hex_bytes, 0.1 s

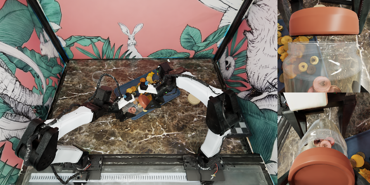R 26 704 409, -72 66 -22, -18 13 97, 83. L -51 742 389, 81 54 22, 27 -1 -96, 82. Camera 871, -1 83 55, 100 2 0

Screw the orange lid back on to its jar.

8008008008097FB7FF8C78008008008008008008EC
